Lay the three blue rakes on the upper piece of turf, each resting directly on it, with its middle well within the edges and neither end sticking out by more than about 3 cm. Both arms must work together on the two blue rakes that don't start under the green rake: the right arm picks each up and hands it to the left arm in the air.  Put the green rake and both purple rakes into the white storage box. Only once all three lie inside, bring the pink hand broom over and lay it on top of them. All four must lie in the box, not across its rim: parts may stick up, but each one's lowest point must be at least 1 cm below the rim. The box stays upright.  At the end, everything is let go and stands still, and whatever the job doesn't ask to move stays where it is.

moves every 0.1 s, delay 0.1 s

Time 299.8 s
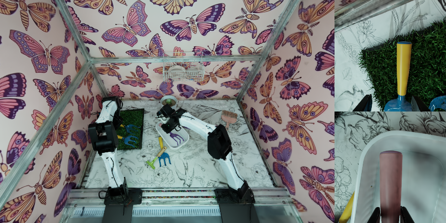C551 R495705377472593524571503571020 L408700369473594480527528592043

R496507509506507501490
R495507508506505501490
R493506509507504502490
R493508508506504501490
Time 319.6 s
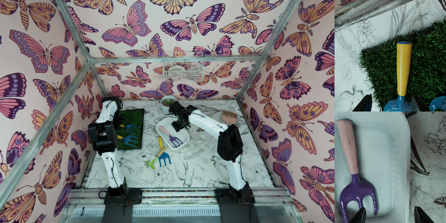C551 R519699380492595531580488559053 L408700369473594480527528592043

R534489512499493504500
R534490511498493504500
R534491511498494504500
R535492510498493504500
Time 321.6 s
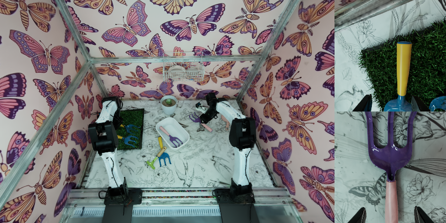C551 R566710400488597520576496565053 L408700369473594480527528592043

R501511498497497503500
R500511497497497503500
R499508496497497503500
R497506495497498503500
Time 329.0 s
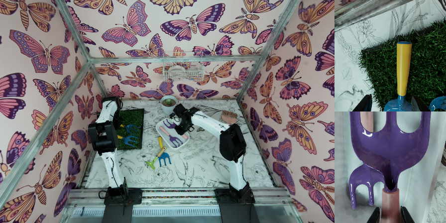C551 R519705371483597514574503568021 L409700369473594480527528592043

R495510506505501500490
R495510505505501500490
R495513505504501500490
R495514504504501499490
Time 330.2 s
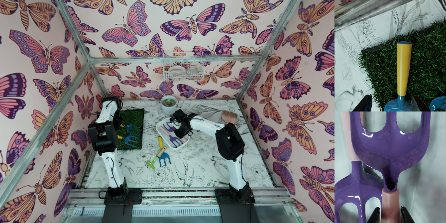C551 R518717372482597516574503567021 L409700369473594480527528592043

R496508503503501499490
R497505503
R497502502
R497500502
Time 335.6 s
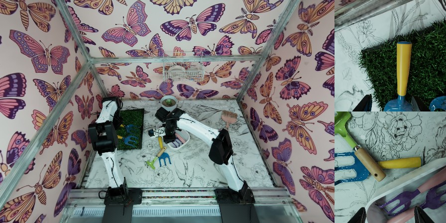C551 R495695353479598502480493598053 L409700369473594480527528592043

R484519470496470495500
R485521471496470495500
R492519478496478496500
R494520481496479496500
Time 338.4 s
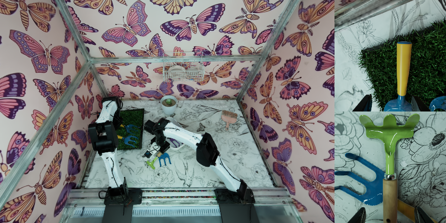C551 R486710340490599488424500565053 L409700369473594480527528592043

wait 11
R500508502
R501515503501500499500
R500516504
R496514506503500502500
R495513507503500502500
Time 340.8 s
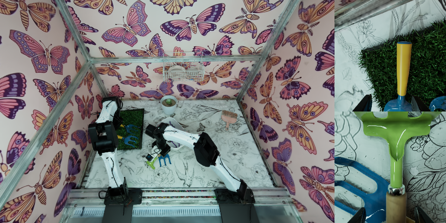C551 R487719339492599487424503565053 L409700369473594480527528592043

R496504507503500502500
R497503507503500501500
R497503506
R497502506
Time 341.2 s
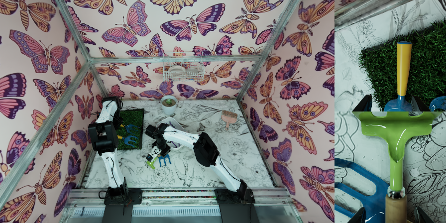C551 R487720339491599487424502565053 L409700369473594480527528592043

R497502506
R498501505
R498501503
R499501502
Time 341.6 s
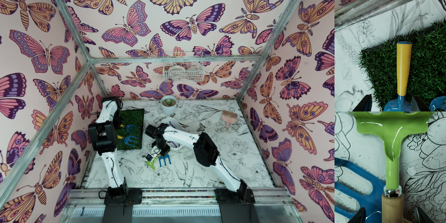C551 R486720340491599489424500565053 L409700369473594480527528592043

R499501501
hold
hold
hold
hold
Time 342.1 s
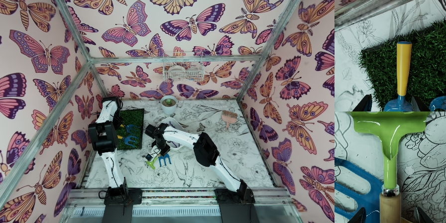C551 R486720340491599490424500565053 L409700369473594480527528592043

hold
hold
hold
R500500500500500500460
R500500500500500500460
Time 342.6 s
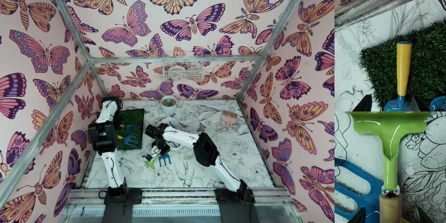C551 R486721340491599489424500565044 L409700369473594480527528592043

R500500500500500500466
R500500500500500500478
R500500500500500500478
R500500500500500500478
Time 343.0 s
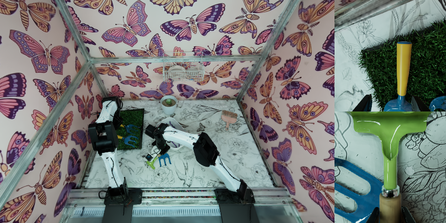C551 R486721340491599489424500565022 L409700369473594480527528592043

R499494499
R499488499500501500490
R498477498500507500490
R500468497500512499490
R503465497500519498490
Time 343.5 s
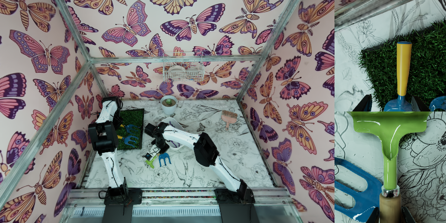C551 R485718341489599491425498566022 L409700369473594480527528592043

R505464496500524498490
R508466498500527498490
R509463500500529499490
R510458505502529501490
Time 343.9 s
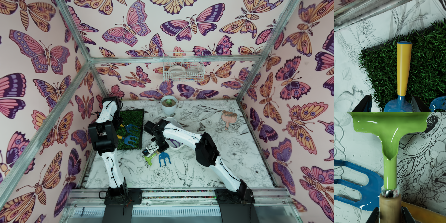C551 R485713342491599492440501580022 L409700369473594480527528592043

R511455510503530503490
R514457514504530504490
R516460517504531504490
R518466520503531504490
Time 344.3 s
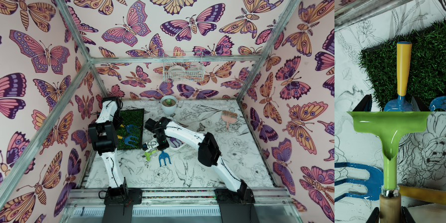C551 R487706344490599496462500592022 L409700369473594480527528592043

R520473520502531503490
R520478519502531503490
R519480519503530503490
R517479519504530505490
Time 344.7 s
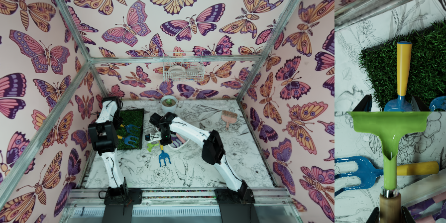C551 R493703350489599499489499599022 L409700369473594480527528592043

R516478521505530506490
R515478523505530507490
R515478524505530507490
R515480524505530507490
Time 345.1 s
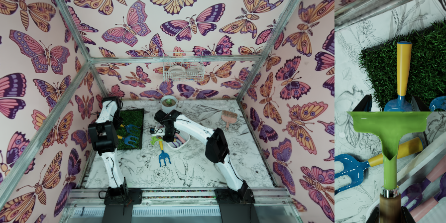C551 R499702356489599503516498599022 L409700369473594480527528592043

R515481523505530507490
R515482523505530508490
R514482523506530508490
R514483523506530508490
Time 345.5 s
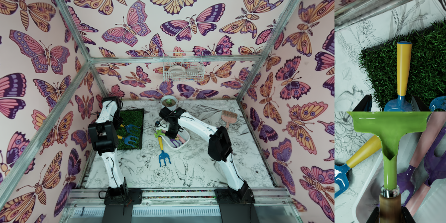C551 R505703362489599507542499591022 L409700369473594480527528592043

R513485524507530508490
R510492520507530509490
R507498517507530509490
R502503513507524508490
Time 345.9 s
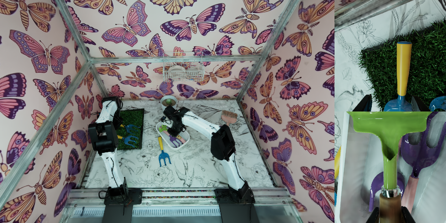C551 R510705367489599510565499576022 L409700369473594480527528592043

R497503512507519508490
R495500511508514508490
R495497511508510507490
R496494510507507506490
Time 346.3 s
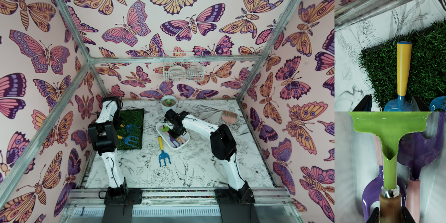C551 R511713368489599512576500565022 L409700369473594480527528592043

R495490510507505506490
R496490509507504505490
R498492507506504504490
R499493507505503504490
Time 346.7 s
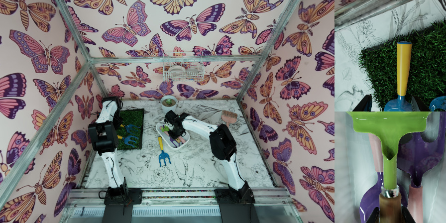C551 R510715369488598515578500563022 L409700369473594480527528592043

R500495506505503503490
R501495504504503503490
R502494503503503502490
R503493502503503501490
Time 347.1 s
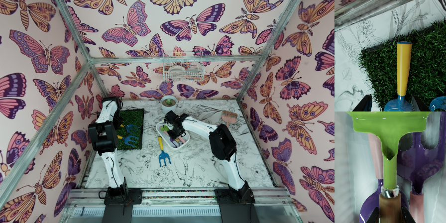C551 R508716370485597517578501563022 L409700369473594480527528592043

R504493501502503501490
R504493501502503501490
R504493501502503501490
R504492501502503501490
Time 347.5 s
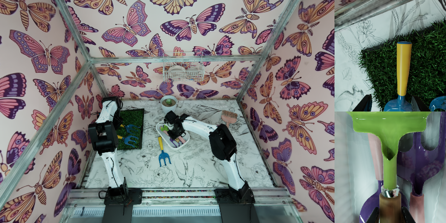C551 R508716370485597517578501563022 L409700369473594480527528592043

R503492502502503500490
R502493502
R500493502
R499494502
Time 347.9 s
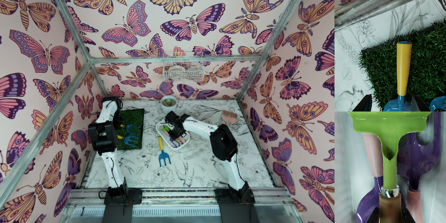C551 R510716370486597518580500560022 L409700369473594480527528592043

R498495501
R498497501
R498498501
hold
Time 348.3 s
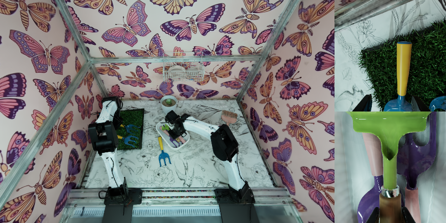C551 R510715370486597519580500560022 L409700369473594480527528592043

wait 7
R499500501500499501521
R499500500500499501521
R499501500500499501518
hold
hold
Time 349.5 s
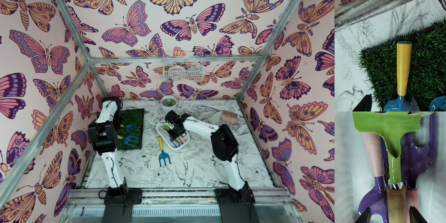C551 R510714370486597520580500560042 L409700369473594480527528592043

hold
R501495499 L501497500501502500500
R501488499 L503493500503503500500
R502474499 L510491497505506501500
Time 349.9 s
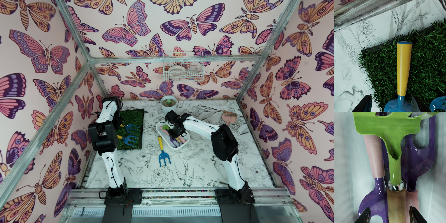C551 R509714371485597520580500561042 L409700369473594480527528592043

R502461498499501499500 L518488494508508502500
R502458498 L521486496509509502500
R512459497498505499511 L524487498512511503500
R522465496497509498511 L525493498513512503500
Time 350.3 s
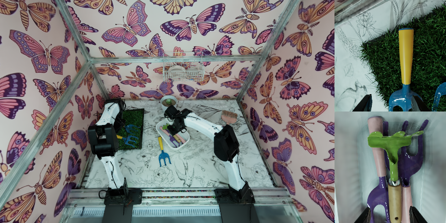C551 R508702373483596523580500561044 L414698366471595485534524591043

R529469496496512497506 L527497496512512504500
R537478501496514497500 L527497499513512504500
R542488503497514497500 L526498502514511504500
R548496505497515497500 L525500500514511504500
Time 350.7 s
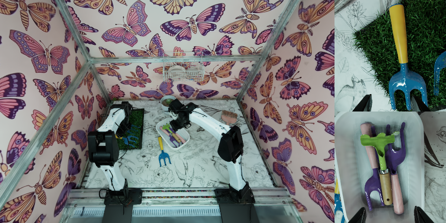C551 R515692374484596523585501553053 L424698362469595497545518588043

R538503502497512497500 L517498503512508504500
R536507503497511497500 L517498504513508503500
R537511504497511497500 L519499504514508504500
R543512506497512498500 L525501499514510504500
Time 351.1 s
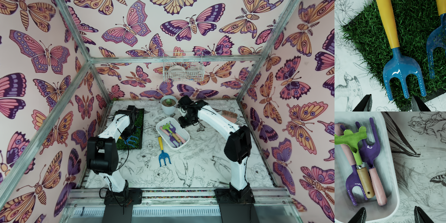C551 R528690377488596524590501543053 L431700359467594508553512584043

R533508506499511498500 L520498502512508503500
R533507509500511499500 L519498504513507502500
R533509509500511499500 L519499503513507503500
R539512509500512499500 L524501499514508503500
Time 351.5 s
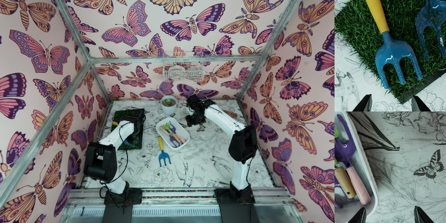C551 R540692379491597524594501533053 L439701357466592518562507578043

R532511507499510499500 L520499502512506502500
R533511508500510499500 L519499503513506502500
R533511509500510500500 L521499503514506502500
R539513509500512499500 L525501499514508502500
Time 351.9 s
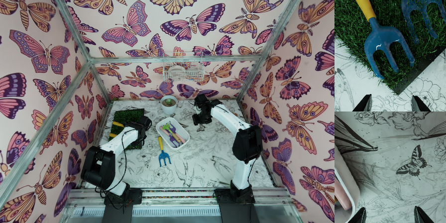C551 R551694383494597525597500523053 L446703354466590528570504572043

R531510507500510499500 L520498502513506501500
R531511508500510499500 L519498504514505501500
R533511508500510499500 L521499503514506501500
R539513509499511499500 L527501499514508502500
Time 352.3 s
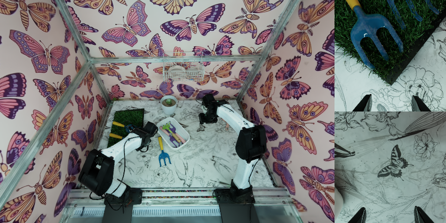C551 R562696386496597526599500512053 L454705351468587538576500565043

R532511506499509499500 L521498502513506501500
R532512507499510499500 L521498503513505500500
R532516506498509499500 L522498503514506500500
R538518508498511499500 L527500500515508500500
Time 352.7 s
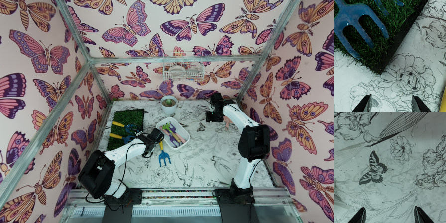C551 R573697389499596528600501501053 L461708349470583547582497557043

R531519505497509499500 L521498501513506500500
R532523505496509499500 L521497503514505499500
R532527506495509500500 L524497503514506499500
R537530508495511500500 L529501500515508500500
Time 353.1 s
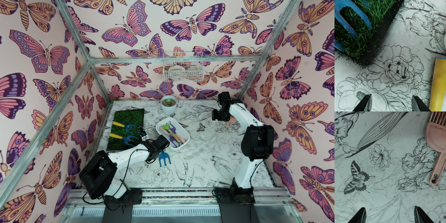C551 R585697392502595530600501491053 L469709347474579556588495548043

R530528507495509500500 L522500501512506500500
R531525509496509500500 L521503503512505500500
R531523512497509500500 L523504503512505500500
R533523514498510500500 L526506501512507501500
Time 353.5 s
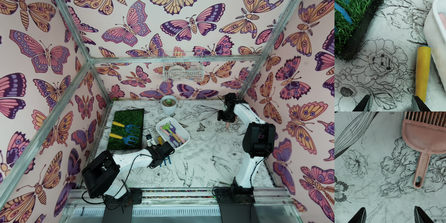C551 R596702394505596527598501481053 L476711345479573565592492539043

R529523511498509500500 L522504501511506500500
R524526508497508500500 L517503505511505499500
R518526507497507500500 L514503507510504499500
R516526507497507500500 L514504508509504500500
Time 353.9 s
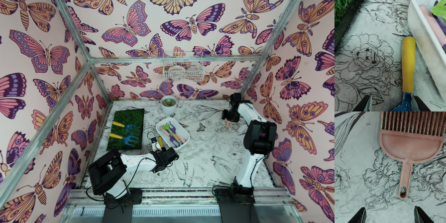C551 R605705397507596527596501473053 L483713344484568571595490531043

R514525506497507500500 L513503507508504500500
R514523505497507500500 L511502507508504500500
R512521505498506500500 L509501506507503500500
R510520504498505500500 L508501505506503501500
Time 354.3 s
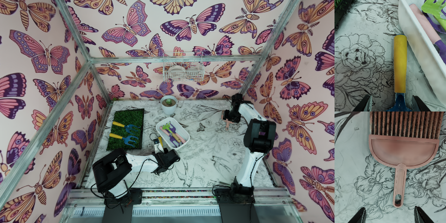C551 R609708398508596527595501469053 L486715345487565575596489527043

R509520503497505500500 L508500505506503500500
R509522503497505500500 L507501504506503500500
R509523503496505500500 L507501504505502501500
R507521502496505500500 L505501503505502501500
